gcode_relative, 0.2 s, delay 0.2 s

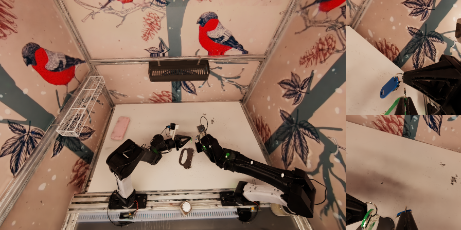R 287 -100 189, 85 22 -48, 30 -95 11, 2. L 284 -40 182, 25 -97 6, -76 -16 63, 2. Camera -125 49 899, 63 0 -77, -2 -100 -2

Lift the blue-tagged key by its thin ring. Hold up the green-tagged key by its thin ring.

T1 G91 G1 X0.2 Y-0.1 Z0.8 A0.2 B-0.3 C0.1 S0.0
T2 G91 G1 X0.2 Y-5.1 Z1.4 A-2.1 B7.2 C-0.5 S0.0
